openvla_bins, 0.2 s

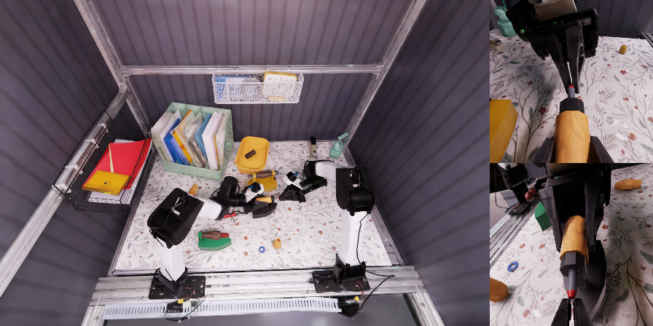R 163 154 887, -90 43 8, -22 -59 78, 1. L 83 165 877, 94 7 34, 17 76 -63, 28. Camera 883, 0 -63 -78

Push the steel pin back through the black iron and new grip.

127 127 127 127 127 129 5 128 128 128 128 128 128 51
